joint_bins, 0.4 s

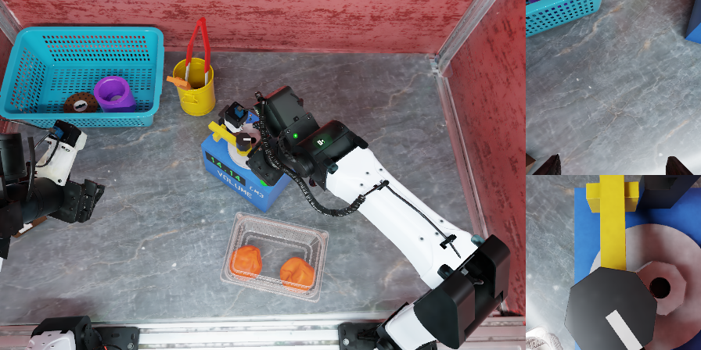R joints 37 99 88 -49 -5 -14, 338 -32 182, 35 36 -86, 79 -61 7, 14. L joints 3 61 62 -58 13 19, 266 280 213, 53 -19 -82, -34 -94 -1, 62. Camera 13 2 851, 39 -6 -92, -2 -100 6

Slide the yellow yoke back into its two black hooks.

124 130 131 127 126 124 0 128 128 128 128 128 128 178
